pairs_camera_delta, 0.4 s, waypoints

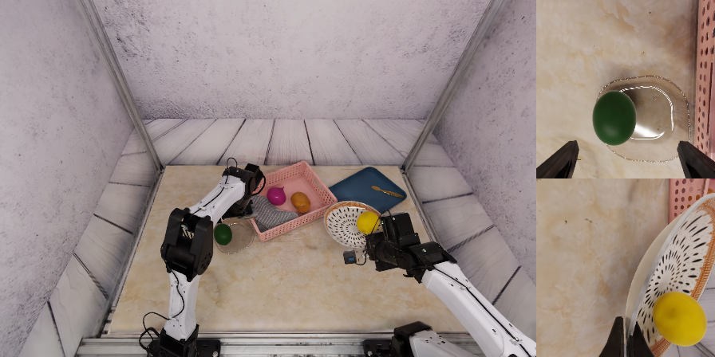R 311 214 822, -11 17 98, -18 -97 14, 4. L -132 140 941, -30 53 79, 91 -9 41, 89. Camera 907, 0 -67 -74

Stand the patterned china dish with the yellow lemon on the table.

R: position x=-91 y=+59 z=-11 rotation rx=+4.4 ry=-5.6 rz=-4.0 grip=-4 | L: position x=-5 y=+14 z=-10 rotation rx=-4.6 ry=-2.6 rz=+0.4 grip=-1
